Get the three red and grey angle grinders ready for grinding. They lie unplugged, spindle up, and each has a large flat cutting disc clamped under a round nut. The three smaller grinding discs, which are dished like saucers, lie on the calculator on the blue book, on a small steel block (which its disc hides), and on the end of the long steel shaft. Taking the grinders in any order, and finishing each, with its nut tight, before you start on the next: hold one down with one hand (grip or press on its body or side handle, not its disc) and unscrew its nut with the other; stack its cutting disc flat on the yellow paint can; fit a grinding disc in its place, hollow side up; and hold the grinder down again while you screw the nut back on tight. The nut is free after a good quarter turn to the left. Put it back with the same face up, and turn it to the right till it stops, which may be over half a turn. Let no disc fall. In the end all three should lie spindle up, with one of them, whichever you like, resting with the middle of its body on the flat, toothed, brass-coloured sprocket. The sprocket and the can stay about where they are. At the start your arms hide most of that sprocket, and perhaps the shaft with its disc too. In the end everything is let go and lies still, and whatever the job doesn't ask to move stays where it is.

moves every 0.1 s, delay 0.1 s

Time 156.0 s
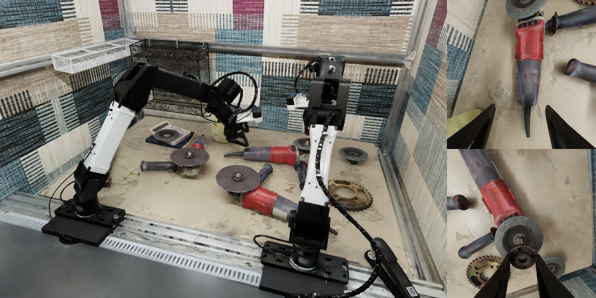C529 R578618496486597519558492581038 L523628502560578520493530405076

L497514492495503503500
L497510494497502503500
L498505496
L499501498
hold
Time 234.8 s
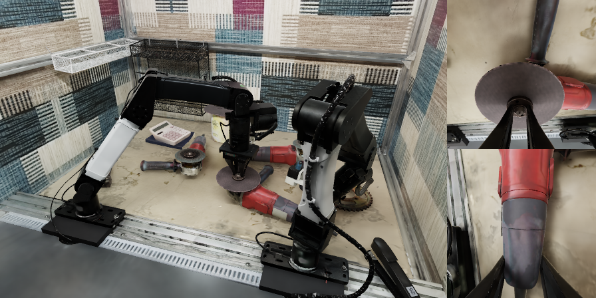C529 R555645414447583515551517584048 L512629443501600506597501475020

R506508496498499497490 L500500498498416494490
R504507497498499497490 L501488498498438492490
R503505498498499497490 L502476498498461490490
R502499501500499498530 L499475497499479492490
R502493505501500498530 L496475497500489493490
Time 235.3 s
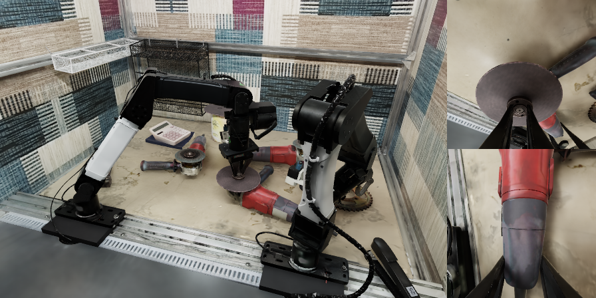C529 R555645414447583515551517584056 L511628442501600506591497541020

R503493504502501498520 L498465496501497491490
R505493504502502498500 L498455496501502489490
R510486501500501497500 L492451495501509489490
R514479499498500497500 L486452495500514491490
R515471500499506497500 L484458496500516492490
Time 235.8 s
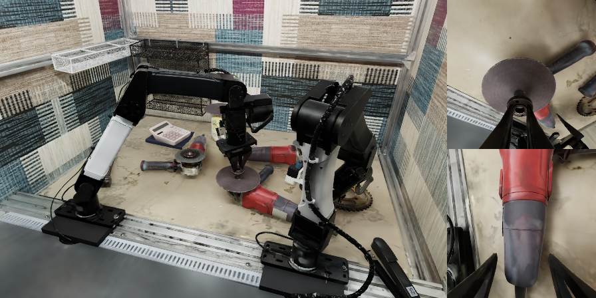C529 R556642415448584515552517584076 L510621441508599507592490539020

R512468500500511498500 L486464497500515493490
R507467498500515500500 L485469498500514494490
R505466499500517502500 L487469498500513493490
R498471506496515508478 L484464498501516492490
R490477513493512513478 L480459499501519490490
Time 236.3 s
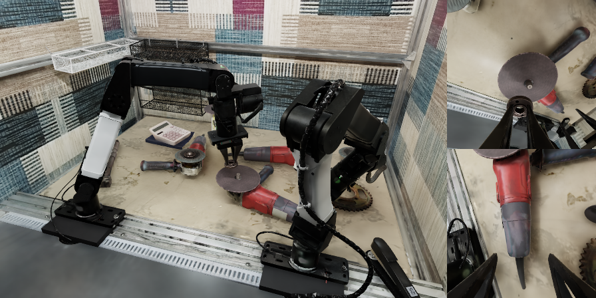C529 R560632415452585523565516575067 L505615439511599504597489522020

R484482520489509518488 L475456499502522490490
R481484525486508520500 L471456498502524491490
R481485528485509520500 L470459497503525492490
R480485530485510519500 L467463496503525493490
R479485530485511519500 L465465495503525494490
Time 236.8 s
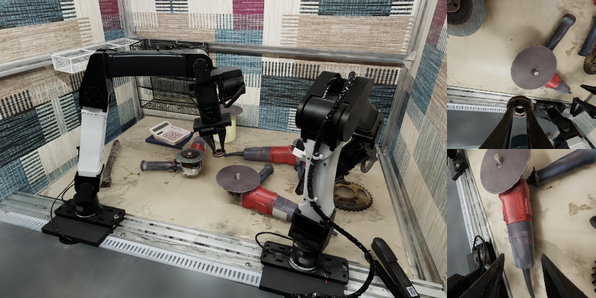C529 R554628423436576511563543565055 L495604438518598501598482496020

R479485531484511519500 L466465495503525493490
R479484532483511519500 L467465495504524492490
R479484532483511519500 L467467495504524492490
R478483533483511519500 L470469497504521492490
R478483533483512519500 L474471498505518492490
